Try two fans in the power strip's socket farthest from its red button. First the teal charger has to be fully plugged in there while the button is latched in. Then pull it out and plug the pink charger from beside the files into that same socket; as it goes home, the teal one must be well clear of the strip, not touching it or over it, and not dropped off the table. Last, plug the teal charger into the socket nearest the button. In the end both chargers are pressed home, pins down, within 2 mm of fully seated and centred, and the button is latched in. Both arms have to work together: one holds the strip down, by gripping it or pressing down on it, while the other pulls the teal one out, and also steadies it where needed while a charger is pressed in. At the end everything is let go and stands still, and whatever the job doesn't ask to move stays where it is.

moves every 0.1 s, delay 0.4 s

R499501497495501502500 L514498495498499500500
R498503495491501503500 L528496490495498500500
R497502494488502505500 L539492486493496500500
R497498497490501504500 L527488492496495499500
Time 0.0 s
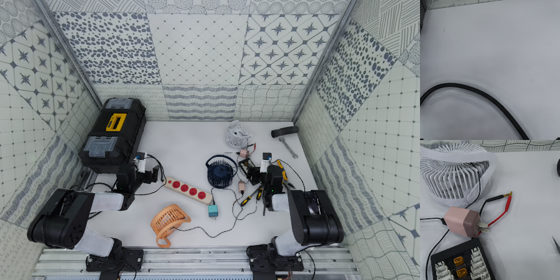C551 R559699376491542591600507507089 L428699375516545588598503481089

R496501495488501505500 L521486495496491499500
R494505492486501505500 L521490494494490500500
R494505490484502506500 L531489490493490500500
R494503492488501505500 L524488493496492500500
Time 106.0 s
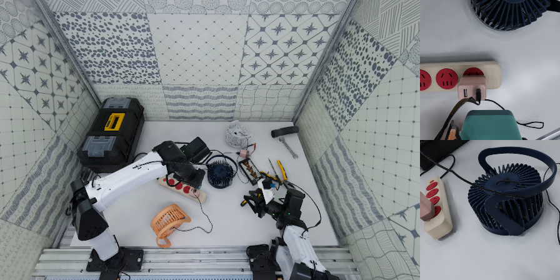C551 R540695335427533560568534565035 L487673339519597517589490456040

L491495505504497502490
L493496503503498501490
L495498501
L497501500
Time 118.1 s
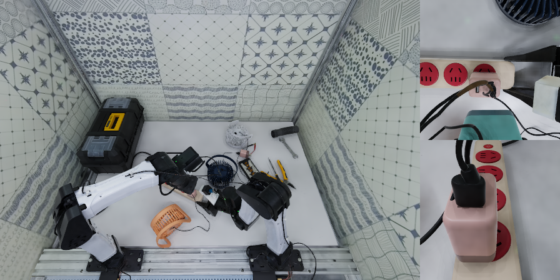C551 R489715340417540540544502590046 L480680338516596523591495459040

R505500498
R509500497
R513500495500499500500
R515500493
R517499492500497500500 L500504500
R517500492500497500500 L499508499
R513500493500497500500 L500508499
R511499493 L501507500
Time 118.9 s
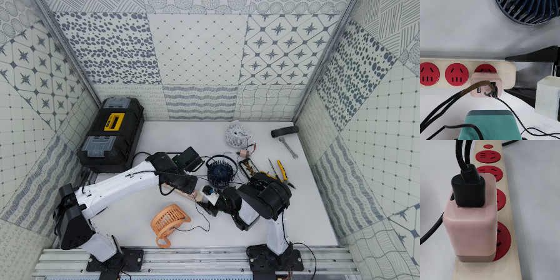C551 R490715339417539539544502590046 L480680338516596523591495459040

R511499493 L502504501
R512500492 L502505501
R512499492500497500500 L502505501
R512499492500497500500 L502504501
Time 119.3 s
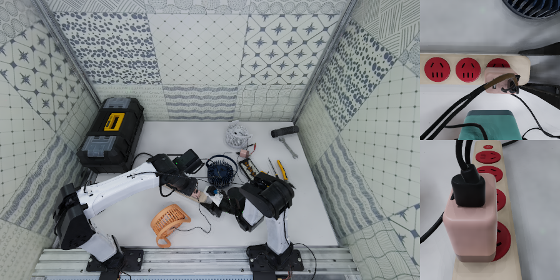C551 R493715339416539539543502590046 L479683337514597521591496459040

R513500492500497500500 L502504501
R510499493500497500500 L502502501
R507499494 L502498502
R505499495 L503495503
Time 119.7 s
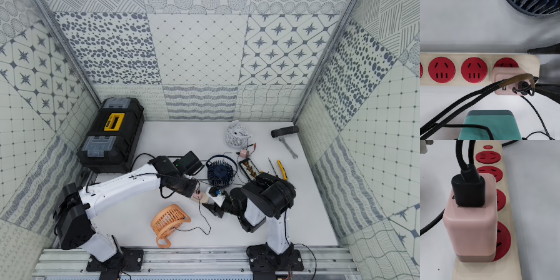C551 R496715338416539538542503591046 L479686337514597521591496459040

R504499495 L502495502
R504499495 L502495502
R502500495 L502495502
R501500496 L501495501
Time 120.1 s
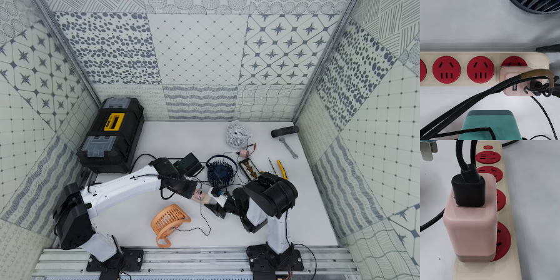C551 R498715337416539537541503591046 L479687337514597521591496459040

R500500498 L501496501
R499500498 L501497501
R499499498
R499499498
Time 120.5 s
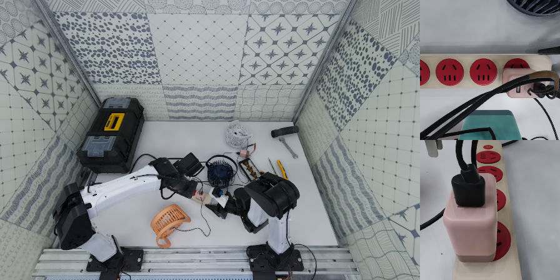C551 R499715337416539537541503591046 L479687337515596522591495459040

hold
hold
hold
hold
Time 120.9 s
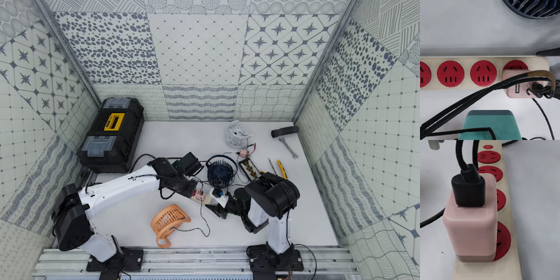C551 R499715336415539536541503591046 L479686337516596523591495459040

L495502504
L490504507500500502490
L486506509
L483508510500501503490
L483508509501502503490
L486506507501503502490
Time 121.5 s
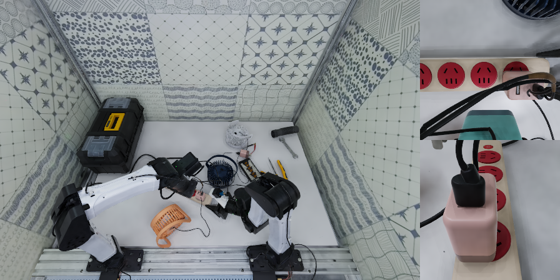C551 R499715336415539536540503591046 L479686338516596523591495459040

L488504506501503501490
L492502505
L493502504
L494503504500502501490
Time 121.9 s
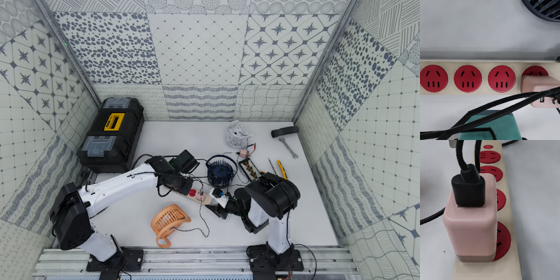C551 R499715336415539536540503592046 L473689341513596523592497460040

L492504503
L492504504500502501490
L493504503
L495502501
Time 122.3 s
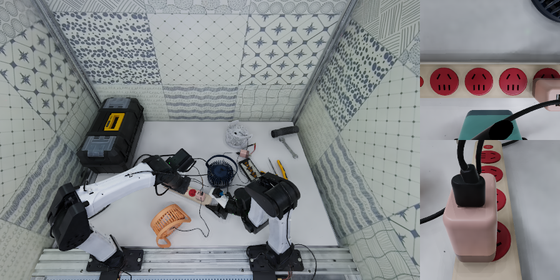C551 R499715336415539536540503592046 L471689343513596524592498460040

L497501500
L498501499
L498501499
L498501499
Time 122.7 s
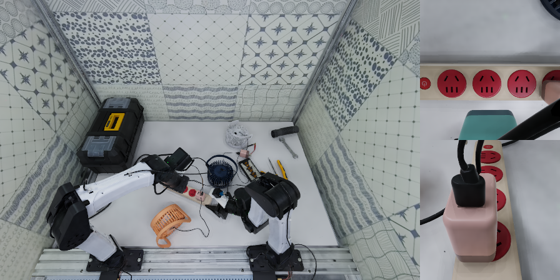C551 R499715336415539536540503592046 L470690344512596524592499460040

L498501499
hold
hold
hold
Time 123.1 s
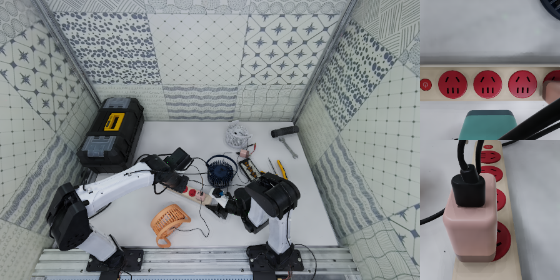C551 R499715336415539536540503592046 L469690344512596524591499459040

hold
L497502503
L494503507
L491503510
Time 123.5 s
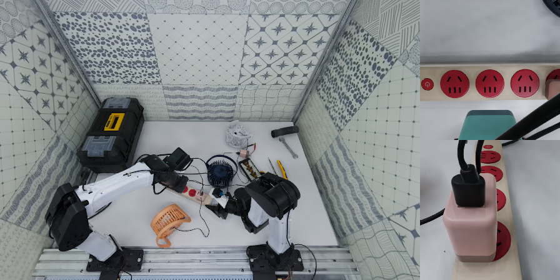C551 R499715336415539536540503592046 L469690344512596524591499458040

L492503510
L494503508
L497503505
L498504505
